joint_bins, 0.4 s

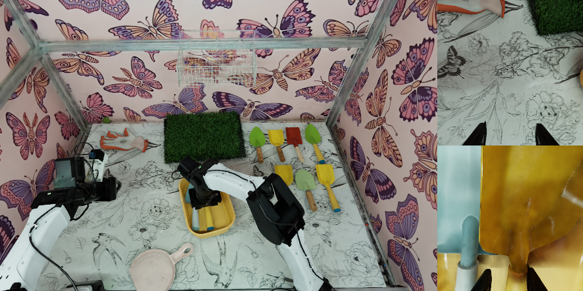R joints 45 125 96 -55 3 33, 316 4 25, 10 4 -99, 22 -98 -2, 32. L joints 5 67 50 -35 12 5, 320 295 163, 62 -17 -76, -11 -99 13, 46. Camera -107 -40 888, 63 -1 -78, -2 -100 0

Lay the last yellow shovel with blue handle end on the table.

128 128 127 128 128 129 91 128 128 128 128 128 128 128
